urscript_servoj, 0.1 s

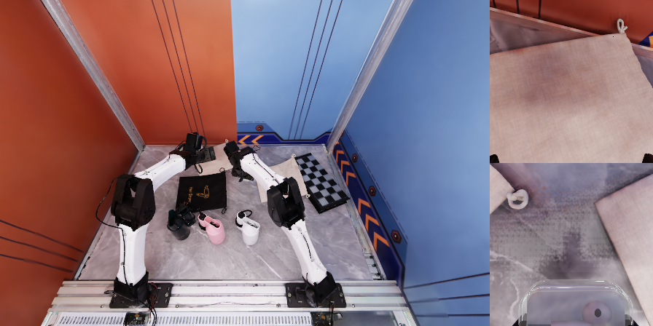R joints 32 141 129 -62 17 45, 485 -63 66, 38 -13 -92, -28 -96 2, 58. L joints -17 128 104 -20 -6 -26, 578 145 108, 71 -11 -70, 9 -97 24, 87. Camera -55 -63 793, 65 0 -76, 0 -100 -1
servoj([0.5595, 2.4658, 2.2503, -1.0861, 0.3033, 0.7925]) # right
rq_move(98) # right
servoj([-0.3008, 2.2357, 1.8077, -0.3538, -0.1015, -0.4486]) # left
rq_move(17) # left

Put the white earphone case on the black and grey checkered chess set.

servoj([0.4389, 2.3116, 2.1701, -1.2197, 0.3157, 0.8750]) # right
rq_move(114) # right
rq_move(14) # left
